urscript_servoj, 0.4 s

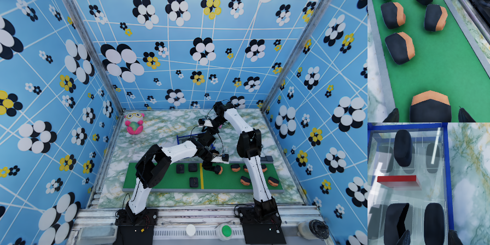R joints 15 149 140 -80 -40 -84, 461 -71 81, -13 62 -77, 98 17 -3, 39. L joints -49 118 85 -30 38 52, 228 -125 86, -26 -66 -71, -93 36 0, 63. Camera -112 64 893, 63 0 -77, -1 -100 -1
servoj([0.2683, 2.5926, 2.4452, -1.3900, -0.6910, -1.4698]) # right
rq_move(148) # right
servoj([-0.8583, 2.0555, 1.4849, -0.5243, 0.6676, 0.9031]) # left
rq_move(81) # left

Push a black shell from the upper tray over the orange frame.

servoj([0.2704, 2.5787, 2.3608, -1.2950, -0.6900, -1.4726]) # right
rq_move(151) # right
servoj([-0.8580, 2.0939, 1.4459, -0.4640, 0.6643, 0.9019]) # left
rq_move(82) # left
